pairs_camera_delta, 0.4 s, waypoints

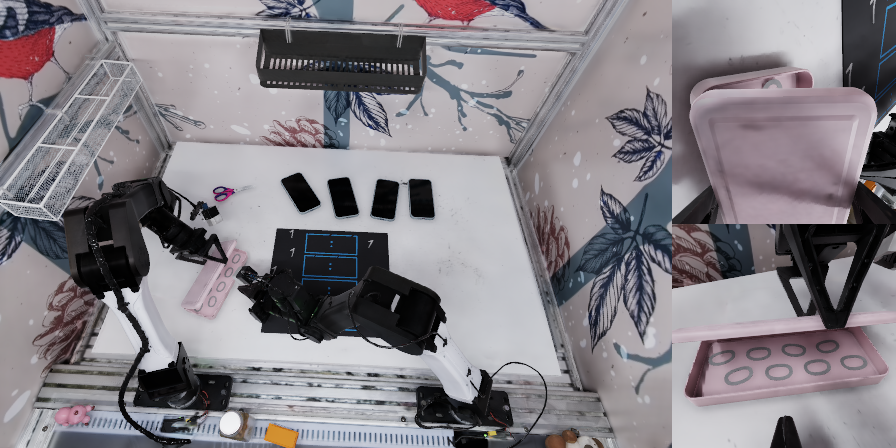R -228 162 877, -85 -16 50, 44 -74 51, 0. L -312 91 909, 56 61 56, 76 -12 -64, 83. Camera 872, 2 -55 -83

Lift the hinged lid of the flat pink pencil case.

R: position x=-2 y=+7 z=+4 rotation rx=+0.0 ry=+0.4 rz=-1.3 | L: position x=+0 y=+0 z=+0 rotation rx=+0.0 ry=-0.1 rz=-0.1 grip=-4
